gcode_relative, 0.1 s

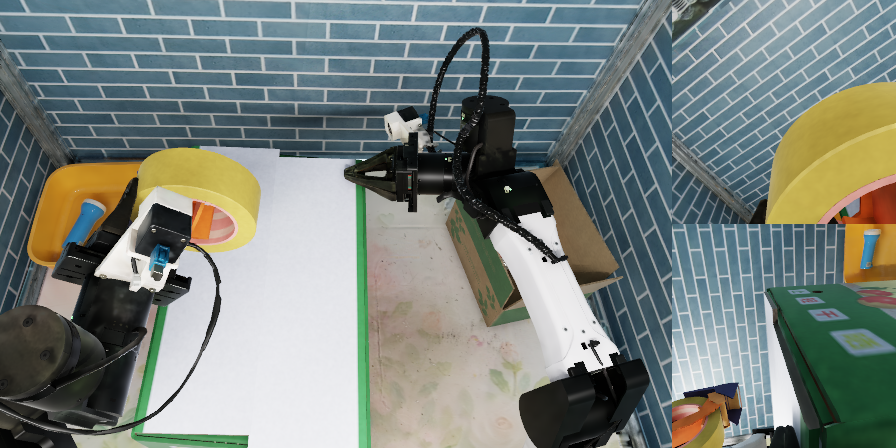R 422 -51 399, 12 98 -17, -2 -17 -99, 0. L 269 161 564, 99 -10 6, -4 -82 -57, 24. Camera -5 5 963, 52 -5 -85, -2 -100 4

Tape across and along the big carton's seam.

T2 G91 G1 X0.0 Y0.0 Z0.0 A0.0 B0.0 C0.0 S0.0
